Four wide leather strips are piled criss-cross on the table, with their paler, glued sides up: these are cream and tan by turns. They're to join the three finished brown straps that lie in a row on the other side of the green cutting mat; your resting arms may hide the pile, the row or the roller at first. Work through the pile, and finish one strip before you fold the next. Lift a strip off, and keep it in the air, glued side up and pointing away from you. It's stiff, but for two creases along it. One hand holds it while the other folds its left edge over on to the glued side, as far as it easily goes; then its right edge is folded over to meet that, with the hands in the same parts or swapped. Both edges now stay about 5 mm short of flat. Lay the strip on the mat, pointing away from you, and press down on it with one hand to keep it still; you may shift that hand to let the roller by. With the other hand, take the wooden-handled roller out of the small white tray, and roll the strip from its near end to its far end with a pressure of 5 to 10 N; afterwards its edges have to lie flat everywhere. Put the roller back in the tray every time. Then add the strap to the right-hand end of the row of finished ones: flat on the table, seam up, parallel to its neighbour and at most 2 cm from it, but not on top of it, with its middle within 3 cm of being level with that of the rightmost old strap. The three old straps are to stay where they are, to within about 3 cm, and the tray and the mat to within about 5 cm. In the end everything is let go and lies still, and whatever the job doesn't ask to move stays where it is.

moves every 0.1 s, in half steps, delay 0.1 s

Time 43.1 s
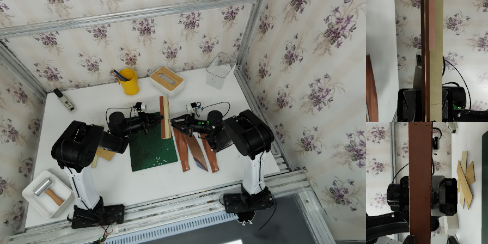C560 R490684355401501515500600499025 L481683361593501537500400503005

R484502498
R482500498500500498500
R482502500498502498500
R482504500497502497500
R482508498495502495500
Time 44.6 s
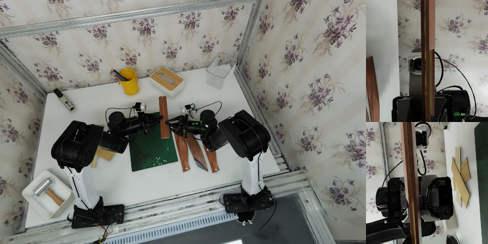C560 R484687354401506514504600492025 L480684362593502538501400504005

R500520498491502494500 L500494498
R500508498498502498500 L500494498
R500498500504502501500 L500494498
R504488501507502504500 L500494498
R506480499513502507500 L502494498
R510480500513502507500 L500496498
R512480501513502507500
R512484501511502505500 L498504502
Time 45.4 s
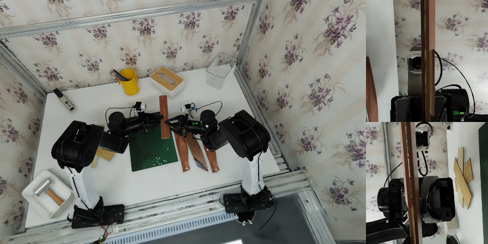C560 R484685354401504514503600494025 L481682362593500537500400501005

R511486498509502504500 L498506502
R511486498509502504500 L498506502
R509486498509502504500 L498506502
R508486500509502504500 L498504502
R508484500509502504500 L498504502
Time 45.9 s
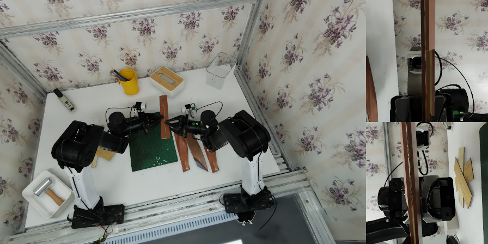C560 R484685354401503514503600495025 L481682361593501537500400502005

R508484502509502504500 L498504502
R505486503507502504500
R505488503505500503500
R504492501
R502496500
